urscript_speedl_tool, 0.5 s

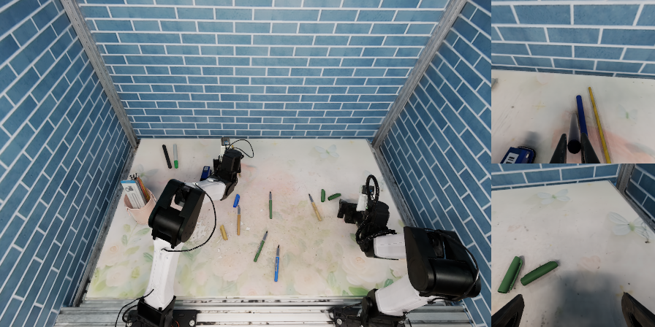R 421 827 497, 11 46 88, 99 1 -13, 92. L -70 784 689, -13 37 92, 99 2 13, 13. Camera 888, 1 77 64, 100 -1 0

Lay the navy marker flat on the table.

speedl(in_tool([0.000, 0.000, 0.000, 0.00, 0.00, 0.00]), a=5) # right
rq_move(0) # right
speedl(in_tool([-0.072, 0.007, 0.000, -0.03, -0.41, -0.08]), a=5) # left
rq_move(231) # left
